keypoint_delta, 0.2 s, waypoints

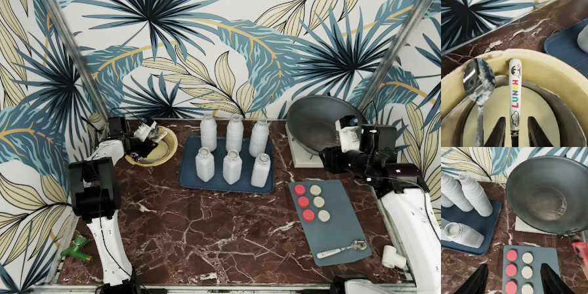R 332 596 440, -11 67 73, 99 0 14, 58. L -269 812 645, 43 67 61, 82 -1 -57, 26. Camera 884, 1 79 61, 100 -1 0

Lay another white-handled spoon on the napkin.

R500500500495500500504500501 L500505504501501497494500502
